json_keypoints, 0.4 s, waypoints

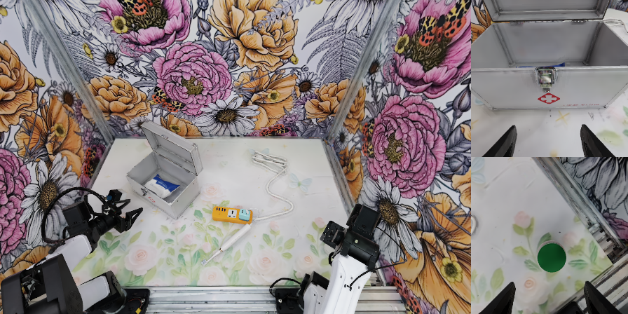R 144 -407 153, 41 -29 -87, -59 -81 0, 71. L 288 303 102, 77 -50 -40, -56 -83 -2, 64. Camera -130 -69 868, 65 -1 -76, 0 -100 1
{"right": {"points": [95.0, -372.3, 256.7, 170.3, -370.7, 152.9, 117.0, -444.1, 152.7]}, "left": {"points": [195.9, 363.1, 149.9, 264.5, 267.8, 101.1, 311.2, 337.7, 102.7]}}

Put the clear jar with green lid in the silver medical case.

{"right": {"points": [116.2, -388.2, 207.0, 191.0, -387.7, 103.0, 137.7, -460.0, 103.1]}, "left": {"points": [195.9, 363.0, 149.9, 264.6, 267.9, 101.1, 311.1, 337.3, 102.8]}}
